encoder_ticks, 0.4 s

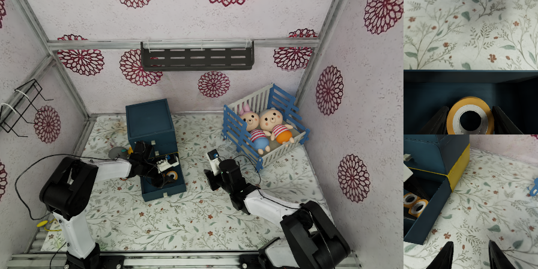R joints 30 77 30 16 0 1, 324 -110 114, 73 44 -52, 52 -86 0, 42. L joints -22 109 57 -8 35 43, 344 60 33, 18 -69 -70, -97 -25 0, 52. Camera -139 -80 884, 64 0 -76, -1 -100 -1
2392,2919,2385,2227,2043,2055,42,1798,3287,2694,1962,2444,2541,52

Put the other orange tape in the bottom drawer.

2662,2918,2293,2321,2336,2214,41,1791,3291,2681,1980,2436,2529,65
